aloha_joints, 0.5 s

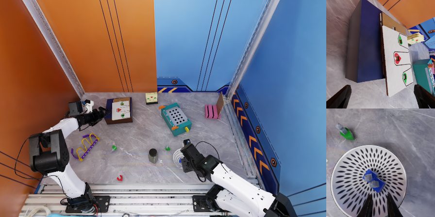R joints 41 53 30 -42 12 22, 187 -193 72, 47 12 -88, 26 -97 1, 21. L joints 13 103 67 -11 37 -22, 462 310 121, 66 -46 -59, 7 -74 66, 92. Camera -134 -58 879, 65 0 -76, 0 -100 0
[0.228, 1.797, 1.165, -0.200, 0.653, -0.384, 1.00, 0.707, 0.920, 0.528, -0.726, 0.204, 0.388, 0.23]

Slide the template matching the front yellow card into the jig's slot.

[0.228, 1.797, 1.165, -0.200, 0.653, -0.384, 1.00, 0.780, 0.972, 0.722, -0.690, 0.291, 0.544, 0.78]
